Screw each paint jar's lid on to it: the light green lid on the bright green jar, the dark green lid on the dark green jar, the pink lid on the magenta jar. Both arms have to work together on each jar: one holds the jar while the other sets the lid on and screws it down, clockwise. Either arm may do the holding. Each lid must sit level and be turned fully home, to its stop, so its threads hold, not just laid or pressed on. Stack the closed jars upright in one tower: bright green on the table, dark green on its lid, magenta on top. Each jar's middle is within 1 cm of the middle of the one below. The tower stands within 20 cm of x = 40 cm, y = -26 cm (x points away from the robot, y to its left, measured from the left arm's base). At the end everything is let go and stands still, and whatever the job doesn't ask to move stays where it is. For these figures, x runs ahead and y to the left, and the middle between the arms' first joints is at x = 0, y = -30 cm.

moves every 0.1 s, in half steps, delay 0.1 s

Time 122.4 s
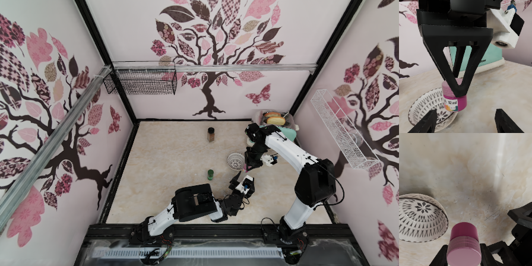C550 R553689353482598490496489401033 L552690343551496586585515450063

R409488535508450486490 L491518493498500505500
R386496504509442484490 L493518494498500505500
R372502481511436483490 L495518493498502505500
R368512463510436481490 L495518493498502507500
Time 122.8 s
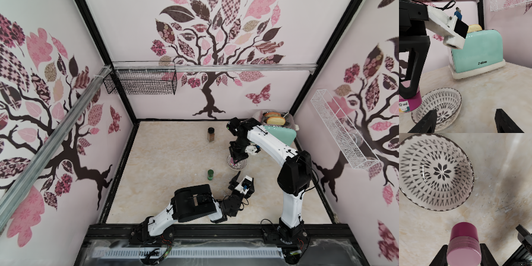C550 R535687360488599493524496403033 L552690342550495586586514451063

R368518459512436480490 L497520493497502508500
R395526468510448481490 L500518494498502507500
R422530477509458484490 L500512496
R461528489506474487490 L499512498
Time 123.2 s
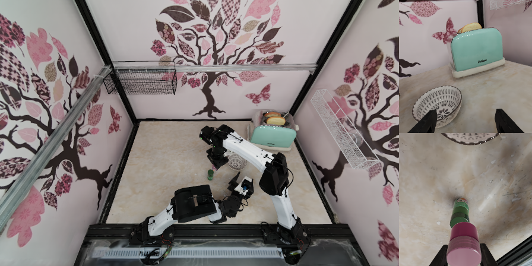C550 R511690352496600497556500417033 L551691341551496586586515450063

R487522501505488490490 L500510500
R502512506503496492490 L501508502
R502508506 L501506502
R502508506 L501504502
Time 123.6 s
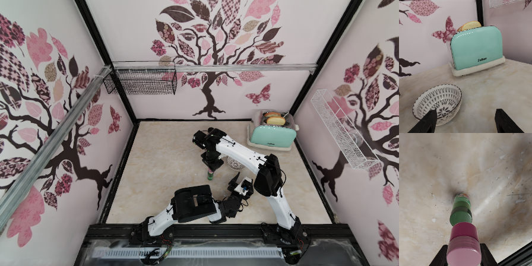C550 R508692351500600499562499422033 L551692341551497586585516450063

R500508504
R500508504
R500506504
R501504502
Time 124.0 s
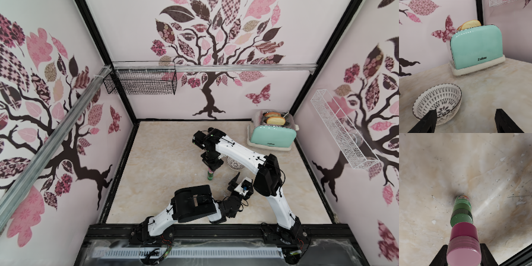C550 R508693352501600499562499422033 L551692341551497586585516450063

hold
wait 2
R498500501
R496502501
R494506502
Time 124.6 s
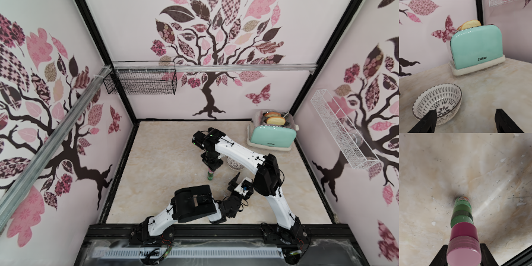C550 R508693352502600499562498422033 L551692341551497586585516450063

R494514502
R494518502
R494520502
R494520502
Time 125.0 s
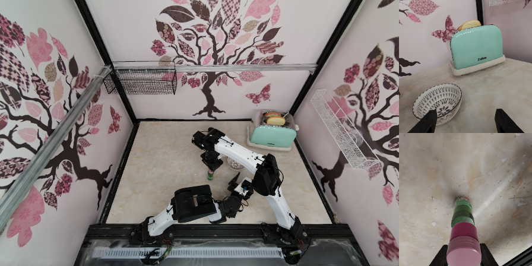C550 R508694352502600499562498422033 L551692341551497586585516450063

R496520501
R498518501
R498516501
R498514501
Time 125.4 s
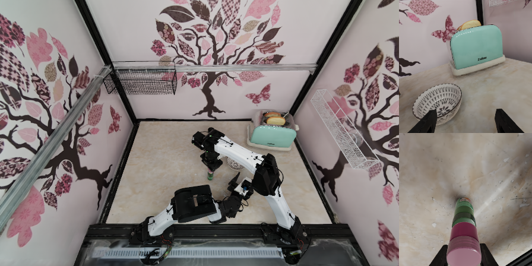C550 R508695352502600499562498422033 L551692341551497586585516450063

R498512501
R498510501
R497508499
R498504501
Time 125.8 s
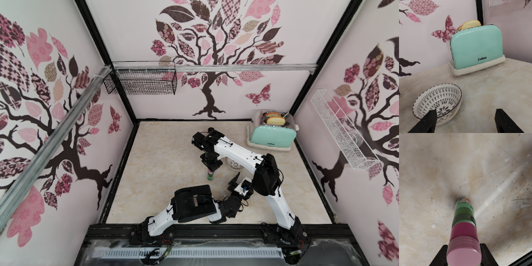C550 R508696352502600499562498422033 L551692341551497586585516450063

hold
hold
hold
hold
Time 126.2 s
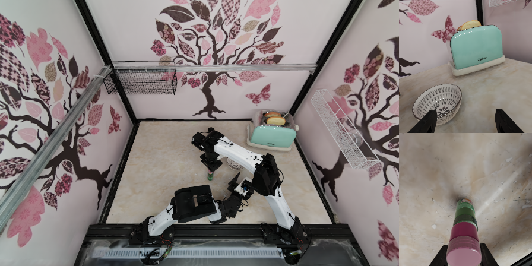C550 R507696353502600500562499422033 L551692341551497586585516450063

R499500498500500500532
R499500498500500500532
R499500498500500500522
hold
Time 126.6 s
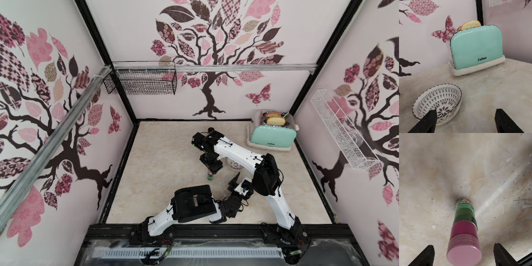C550 R508697353502600499562498422064 L551692341551497586585516450063

R499494498
R499488498
R499476498
R499464498
R499450498
R503444497
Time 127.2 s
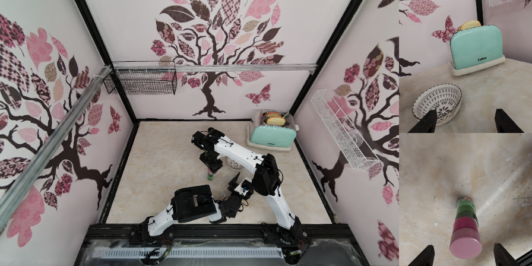C550 R507694353501600500562500422064 L551692341551497586585516450063

R506446493500500500500
R509448490501500502500
R511450489505500509500
R508442493513500516500
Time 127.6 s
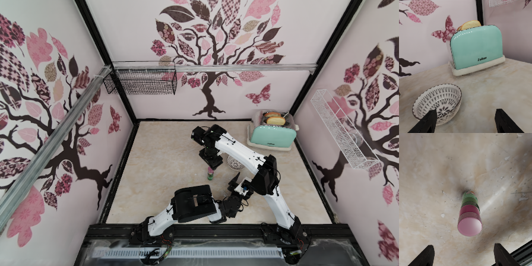C550 R506687354499600502562502422064 L551692341551497586585516450063

R504436494520500524500
R496424501527500530500
R488428509527500530500
R484440513523500527500
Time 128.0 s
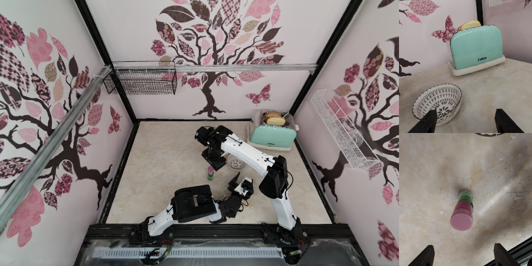C550 R509683351494600507562509422064 L551692341551497586585516450063

R485460512516500519500
R488470509512500515500
R491470505509500512500
R494468502508500510500
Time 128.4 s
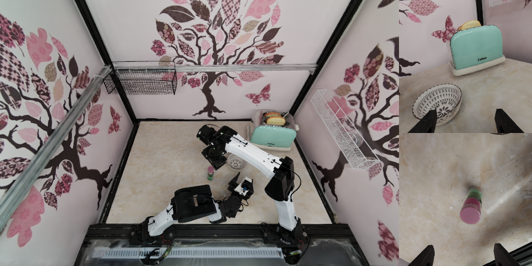C550 R508681353488599512561517423064 L551692341551497586585516450063

R496466501508500510500
R496466501508500510500
R498468501507498508500
R499478498504498505500
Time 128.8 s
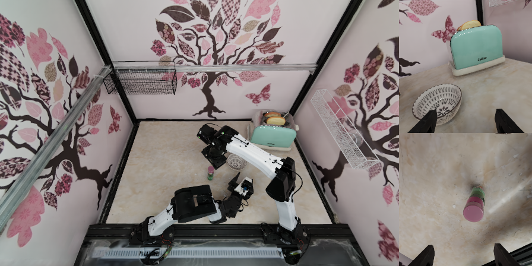C550 R507678353485598514561520423064 L551692341551497586585516450063

R498492501
hold
hold
hold
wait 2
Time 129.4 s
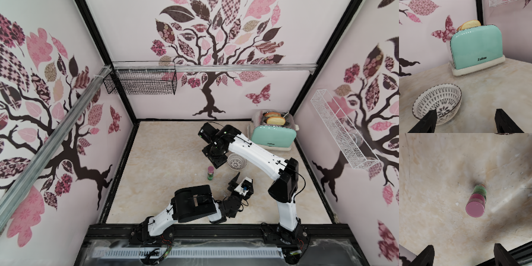C550 R507676353483597516560523423064 L551692341551497586585516450063

R498504501
R499508498
R501508497
R501508497
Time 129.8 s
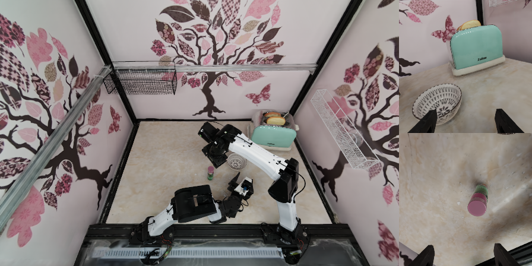C550 R507675353483597516560523424064 L551692341551497586585516450063

R501508497
R499508498
R500508500
R500506500
hold
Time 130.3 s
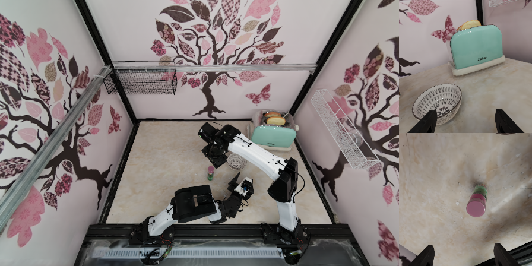C550 R507676353483597515561522424064 L551692341551497586585516450063

hold
hold
hold
hold
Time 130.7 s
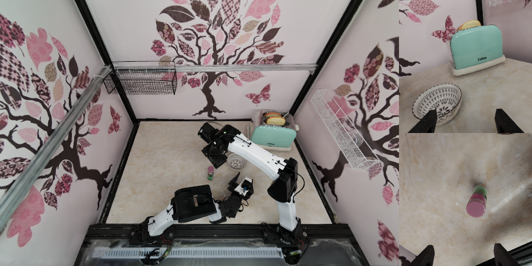C550 R507676353484597515561522424064 L551692341551497586585516450063

hold
hold
hold
hold
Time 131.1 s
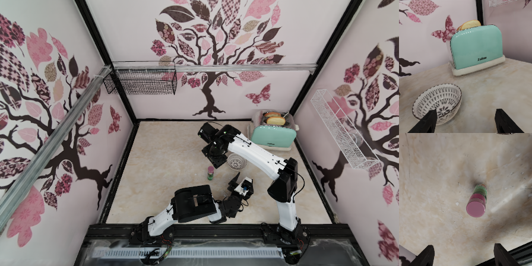C550 R507676353484597515561522424064 L551692341551497586585516450063

done
